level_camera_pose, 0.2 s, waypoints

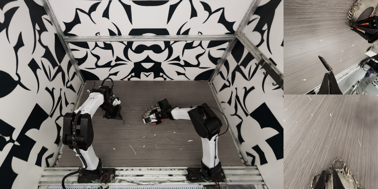R 45 879 474, -74 67 7, -33 -46 83, 13. L -132 773 428, 50 86 -10, 87 -50 0, 3. Camera 899, 0 78 63, 100 -1 0
R511720368426567507467454583013 L467693357550586490587450500003

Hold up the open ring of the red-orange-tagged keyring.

R511720369425566508469454583013 L467693357550586490587450500000
